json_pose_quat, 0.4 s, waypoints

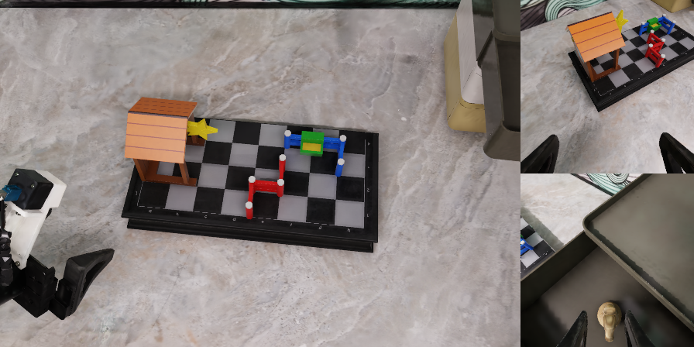R 420 -380 204, 55 46 -70, 63 -78 -2, 33. L 227 213 147, 68 -47 -56, -57 -82 -1, 92. Camera -24 -11 731, 50 1 -87, 1 -100 -1
{"right": {"position": [0.420, -0.380, 0.204], "rotation": [0.136, -0.870, -0.302, -0.365], "gripper": 0.033}, "left": {"position": [0.227, 0.213, 0.147], "rotation": [0.137, 0.843, -0.264, 0.448], "gripper": 0.092}}

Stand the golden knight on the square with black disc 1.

{"right": {"position": [0.424, -0.382, 0.199], "rotation": [0.123, -0.875, -0.296, -0.363], "gripper": 0.034}, "left": {"rotation": [0.137, 0.842, -0.268, 0.449]}}
